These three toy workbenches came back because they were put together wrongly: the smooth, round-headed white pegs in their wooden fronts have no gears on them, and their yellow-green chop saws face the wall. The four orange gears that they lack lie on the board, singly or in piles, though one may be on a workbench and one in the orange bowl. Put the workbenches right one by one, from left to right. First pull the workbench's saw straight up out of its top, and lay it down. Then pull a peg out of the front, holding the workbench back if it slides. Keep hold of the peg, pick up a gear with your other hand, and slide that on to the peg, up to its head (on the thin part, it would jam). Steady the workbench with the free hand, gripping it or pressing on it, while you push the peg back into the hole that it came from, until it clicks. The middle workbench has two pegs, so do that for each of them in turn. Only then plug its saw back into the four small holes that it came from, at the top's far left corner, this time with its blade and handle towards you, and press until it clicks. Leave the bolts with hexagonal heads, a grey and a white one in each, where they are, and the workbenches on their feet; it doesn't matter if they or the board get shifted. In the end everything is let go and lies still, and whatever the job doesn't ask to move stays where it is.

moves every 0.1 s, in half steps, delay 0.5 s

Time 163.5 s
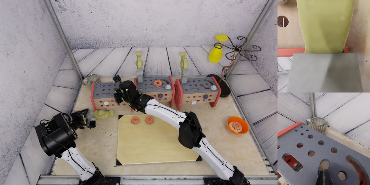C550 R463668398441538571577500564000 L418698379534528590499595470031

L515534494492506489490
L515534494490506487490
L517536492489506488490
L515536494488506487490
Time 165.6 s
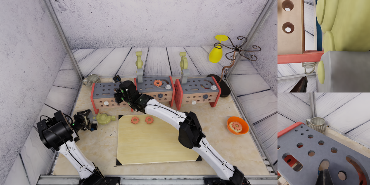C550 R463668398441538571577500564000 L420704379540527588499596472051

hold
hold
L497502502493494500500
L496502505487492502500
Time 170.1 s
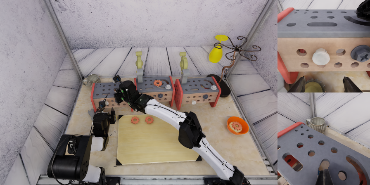C550 R463668398441538571577500564000 L451686377494529595600499507056

hold
hold
hold
L498500501
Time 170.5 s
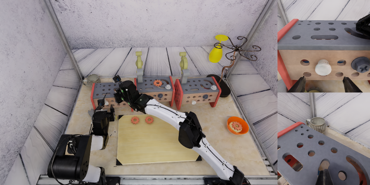C550 R463668398441538571577500564000 L450682379492524597600499508056

L500500503
L497498510
L499498516
L498500521
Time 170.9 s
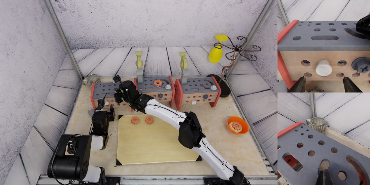C550 R463668398441538571577500564000 L449682379492524597600500508056

L499510523
L502516519
L504516515
L506512511
L506512508
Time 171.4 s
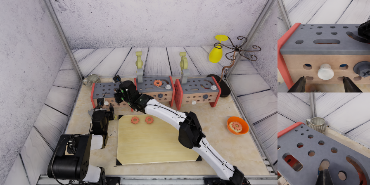C550 R463668398441538571577500564000 L448679381491522597600500509056

L505512504
L505512504
L505512504
L505510504
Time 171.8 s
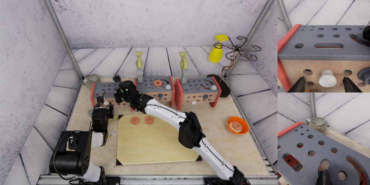C550 R463668398441538571577500564000 L448680383490523597599500510056

L506510501
L506504501
L503502500
hold
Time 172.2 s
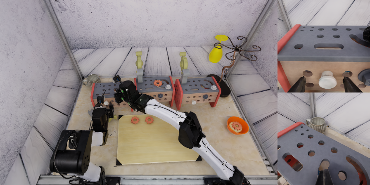C550 R463668398441538571577500564000 L448680384490523597599500510056

hold
hold
hold
R500502500 L500502500500500500460
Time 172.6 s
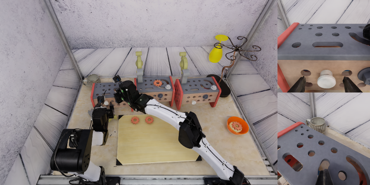C550 R463668398441538571577500564000 L448681384491524597600500509056

R500504500 L500502500500500500460
R503520500498502497500 L500502500500500500473
R507536502495502494500 L500500500500500500485
R518578501488504484500 L500500500500498500485
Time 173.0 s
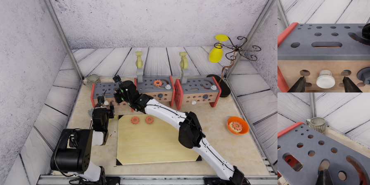C550 R463668398441538571577500564000 L448681384492524597600500509056

R528620501481504474500 L500500500500498500485
R543668498474506462500
R558704494467508452500
R577746490459510441500
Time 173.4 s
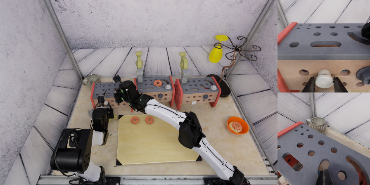C550 R463668398441538571577500564000 L449682384492524597600500508026

R595786484450512430500 L502500499
R603800481447512425500 L501500494501498492490
R613816478443514420500 L499498488502496483490
R613816478443514420500 L500498480503494470490
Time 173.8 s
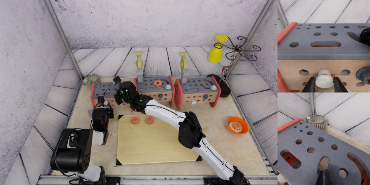C550 R463670398441539571577500564000 L449682384492524597600500508026

R613816478443514420500 L500496470503494460490
R613814478443514420500 L501496462504492455490
R613814478444514422500 L502496456504494452490
R605802480447512425500 L503494463503494460490
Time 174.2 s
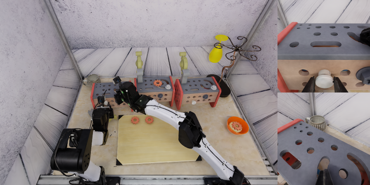C550 R463671398441539571577500564000 L449682384492524597600498508026

R597788483449512428500 L503494470503496470490
R580746488455510439500 L503494478503498480490
R562706494463508450500 L503494480503500488490
R545656497473506463500 L502494483502500493490
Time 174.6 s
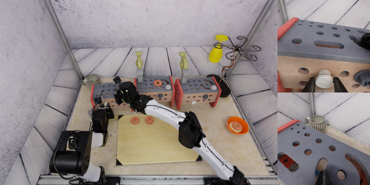C550 R463671398441539571577500564000 L449681382493524597598482511026

R527606500481504474500 L502494483
R514560499489502486500 L502494483
R503516498495500494500 L501494484
R500498500499500498500 L502494489
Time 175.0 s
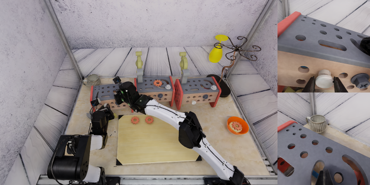C550 R463671397441540571577500564000 L449681380494525597594469514026

R501478504502502503500 L504494495
R503480510504504505500 L504494502
R506492511 L504494505
R506500511 L504494505
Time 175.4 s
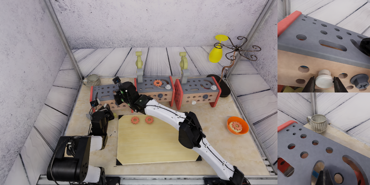C550 R462670396440540569576500565000 L449681378493525597593467515026

R506502511 L504494505
R504502509 L504494505
R504502509 L504494505
R506504508 L504494505
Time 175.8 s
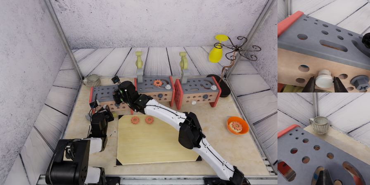C550 R461668395440539569576501566000 L448681377493525597593467516026

R506508508 L504494505
R505508506 L501494504
R502508503 L501494504
R498508501 L504494505
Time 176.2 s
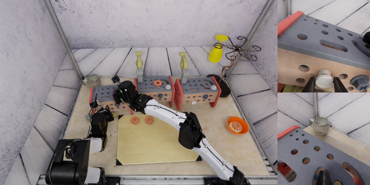C550 R461667395439539570576501565000 L448681377493525597593467516026

R497508500 L504494505
R497508500 L504494505
R497508500 L502494503
R497508500 L501496502
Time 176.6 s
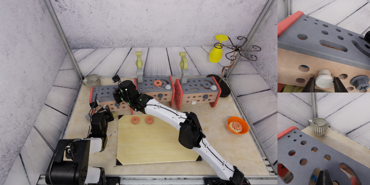C550 R462667396440538571576500564000 L448681377493525597593467516026

R497508500 L501496502
R499508498 L498496501
R499508498 L498496501
R499508498
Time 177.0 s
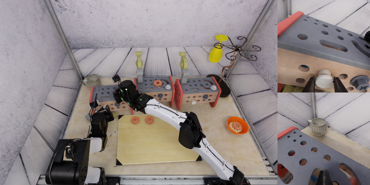C550 R462667397441538571577500564000 L449681377493525597593467515026

R499510498
R499510498
R499510498
R499510498
R499508498
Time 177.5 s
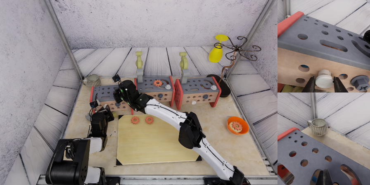C550 R462666397440538571577501564000 L449681377494525597593467515026

R499504498
hold
hold
R500502497
R500502493499498498500
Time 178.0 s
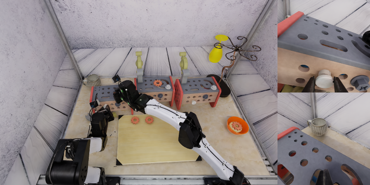C550 R462667397441538571577501564000 L449681377494525597593467514026

R500500483496496495500
R503500473492496493500
R505500466490496490500
R506498461489494488500
R507496462489494488500
R507496462489496488500
R506496468490496490500
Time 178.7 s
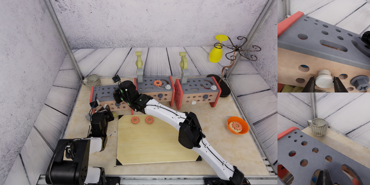C550 R462667397440538571577501564000 L449681377494525597593467514026

R504480475495496496500
R505472479
R505472479
R503474480
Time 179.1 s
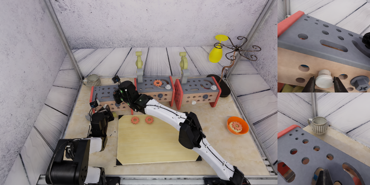C550 R462669395441541570576500565000 L449681377494525597593467515026

R502474486
R500476493
R500476500
R499476506504500505500
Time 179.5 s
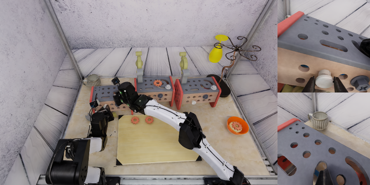C550 R463670394442544569576500565000 L449681377494525597593467515026

R499480506504500505500
R499482508504500505500
R499484508504502505500
R498482507504502505500
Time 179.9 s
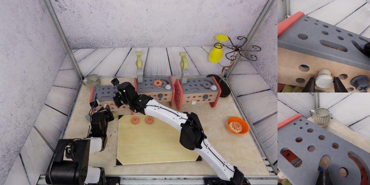C550 R463670391442547567575499566000 L449681377494525597593467514026

R498484504504500505500
R498488504
R500498503
hold
hold
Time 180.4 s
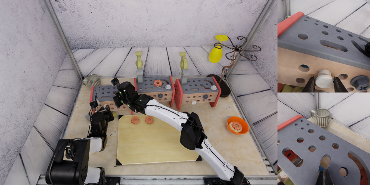C550 R463669391442547566575499566000 L449681377494525597593467514026

hold
R500504500
R500504500
R502506499
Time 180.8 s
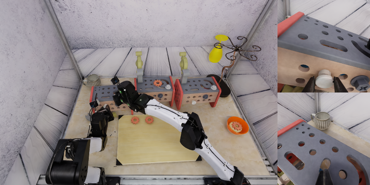C550 R462667391441545567575500566000 L449681377494524597593467514026

R502508499
R501514502
R501518502498502497500
R501520502
R504540499494502492500
R509562498490500487500
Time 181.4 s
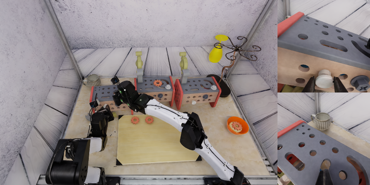C550 R462667391441544567575500566000 L449681377494524597593467514026

R522616493480502473500
R537670490470502460500
R565712497465508449500 L504508495497502500490
R591758505459514438500 L504514489
R617778523457522432500 L509526478493502490490
R640796538458530427500 L513538468490504483490
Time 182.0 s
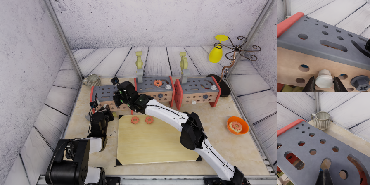C550 R463669391442546567575500566000 L449681377494524597593467514026

R655788562462538429500 L516544461489502468490
R667782580468544429500 L518552454485502456490
R664778577469544431500 L518556457483498448490
R669772586470548433500 L517558455483498440490
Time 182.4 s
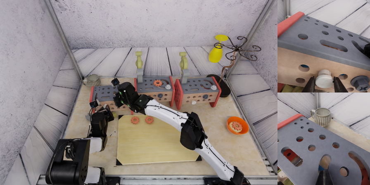C550 R463670391442547566575500566000 L449681377494525597593467515026

R669772584470546433500 L515556459484496438490
R668772582469546431500 L514554462484496435490
R637764547464532432500 L512546469485498456490
R605756514461520434500 L508538474488500477490
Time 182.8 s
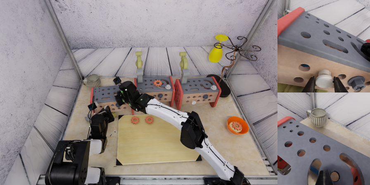C550 R465671394444547568577500564000 L450681375497523597586450514026

R562704489466508448500 L502524479490502510490
R519652466471496461500 L495512484492504536490
R502584469482494476500 L490502487494504552490
R487516475493492490500 L486490491497504560490
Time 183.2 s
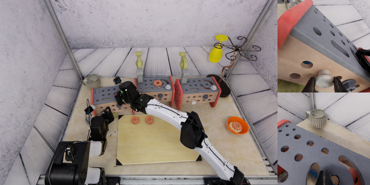C550 R465671394444546569578500563000 L451681374499522598570430516026

R491498484496494495500 L491490494497504547490
R492476496501496502500 L495492496498502534490
R496490501 L498498497497502520490
L496500498497500512490
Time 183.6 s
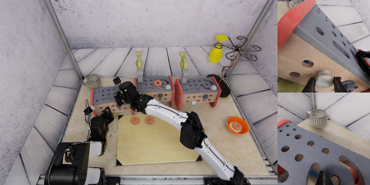C550 R464671393443546568577500564000 L450681373497523597573434518026

R500512500 L497498500499500508490
R500514500 L499498498499500506490
R500514500 L498498501
R500514500
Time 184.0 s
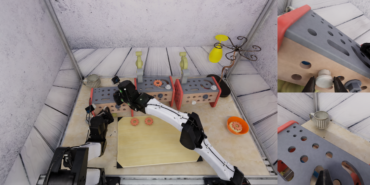C550 R463666392441545567576501565000 L450680373496523597583447516026

R500514500
R500516500
R498518501
R498516501
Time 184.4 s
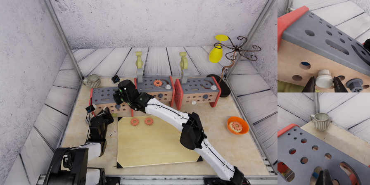C550 R463666392441545567576501565000 L449680372495523597585450516026

R498516501
R498520501
R498520501
R498522501
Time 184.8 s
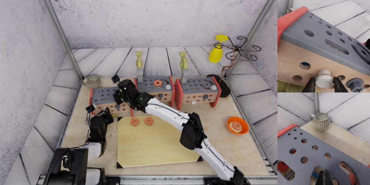C550 R463665392441545567576501565000 L449681372495524597585450516026

R498518501
R500512500
R500504500
hold
hold
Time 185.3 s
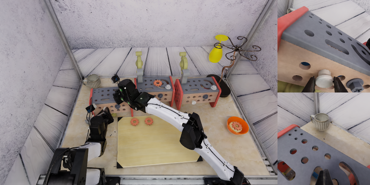C550 R463666392441546567576501565000 L449680372495524597585450516026

R500498500
R499494498503500500500
R488488491505494504500
R481482484506488505500 L502498499
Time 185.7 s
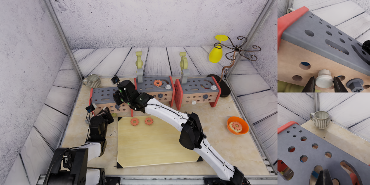C550 R463667392442546567576500566000 L449680373495524597585450516026

R466480471508476507500 L506500501501498502490
R453476457509466508500 L510500500500496503490
R451480454506466508500 L516500501500494503490
R452476456506468508500 L518502501500494503490
R465476466505478506500 L514504502500494503490
R476482478504484505500 L508508501497494502490
R483484488504490505500 L503510500
